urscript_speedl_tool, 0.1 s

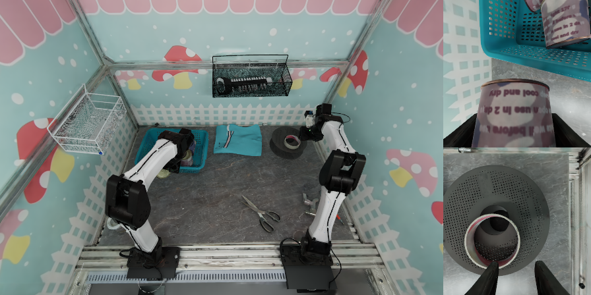R 440 736 650, -1 89 46, 100 0 2, 36. L -259 696 436, -57 80 15, 82 57 6, 74. Camera 881, 1 79 62, 100 -1 0

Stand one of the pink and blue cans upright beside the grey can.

speedl(in_tool([0.000, 0.000, 0.000, 0.00, 0.00, 0.00]), a=5) # right
rq_move(158) # right
speedl(in_tool([-0.071, 0.024, 0.019, -0.08, -0.20, 0.63]), a=5) # left
rq_move(164) # left
